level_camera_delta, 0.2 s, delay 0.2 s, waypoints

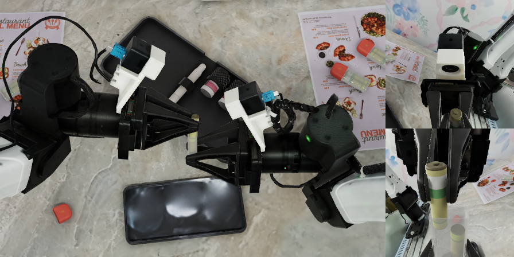R 7 686 228, -100 3 0, 1 47 88, 25. L -4 629 252, 99 10 -6, -1 -48 -88, 9. Camera 850, 0 93 36, 100 0 0

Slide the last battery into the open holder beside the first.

R492493506503504501475 L489510486500498492491
